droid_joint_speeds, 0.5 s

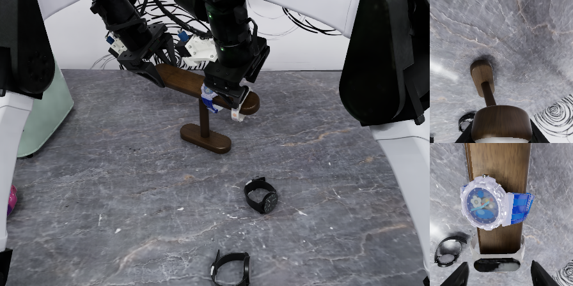R joints 42 128 129 -83 18 -19, 376 -35 177, 30 -14 -94, 81 -48 33, 63. L joints -14 134 130 -72 25 -72, 477 122 150, 11 -46 -88, 81 -47 35, 46. Camera -198 -20 541, 76 5 -65, 5 -100 -2

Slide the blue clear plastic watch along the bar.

[0.20, -0.28, -0.52, 0.59, 0.30, -0.02, 0.31, 0.00, 0.00, 0.00, 0.00, 0.00, 0.00, 0.56]
